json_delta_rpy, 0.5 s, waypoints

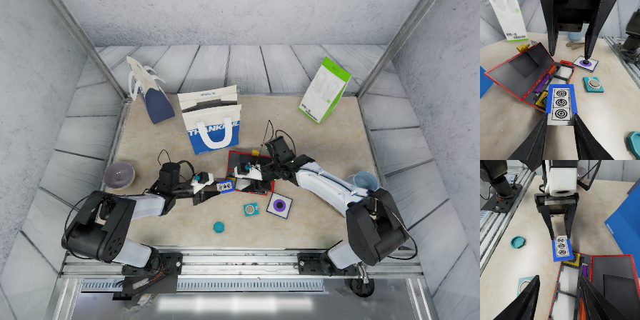R 263 -15 108, -6 77 -64, 100 8 1, 56. L 256 89 58, 18 -91 -37, -98 -21 4, 35. Camera 0 0 850, 43 0 -90, 0 -100 0

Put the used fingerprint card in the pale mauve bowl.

{"right": {"position": {"x": 3.1, "y": 0.0, "z": -1.9}, "rotation": {"roll": -0.5, "pitch": -0.2, "yaw": -0.8}, "grip": 0.62}, "left": {"position": {"x": 2.1, "y": -15.1, "z": 15.2}, "rotation": {"roll": -2.8, "pitch": -4.0, "yaw": -6.3}, "grip": 0.00}}
